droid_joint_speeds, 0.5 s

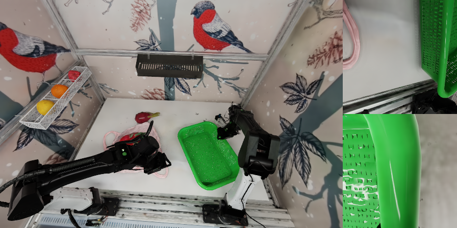R joints -9 113 87 -59 -12 -31, 385 -337 74, 9 18 -98, 37 -92 -13, 21. L joints -56 78 55 -31 13 -73, 166 -11 150, 13 -59 -80, 17 -78 60, 56. Camera -55 -59 814, 64 4 -77, 6 -100 0

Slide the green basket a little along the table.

[-0.06, -0.29, -0.39, 0.24, 0.04, 0.54, 0.80, 0.00, 0.00, 0.00, 0.00, 0.00, 0.00, 0.38]
